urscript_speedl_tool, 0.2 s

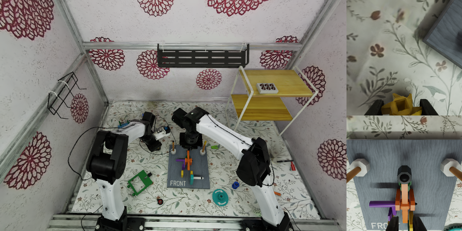R 73 710 390, -1 100 2, 100 2 -5, 19. L -101 801 455, 26 96 13, 51 -2 -86, 38. Camera 833, -1 76 65, 100 1 0

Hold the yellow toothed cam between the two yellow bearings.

speedl(in_tool([0.000, 0.000, 0.000, 0.00, 0.00, 0.00]), a=5) # right
rq_move(206) # right
speedl(in_tool([-0.010, 0.002, 0.024, -0.01, 0.02, -0.02]), a=5) # left
rq_move(255) # left
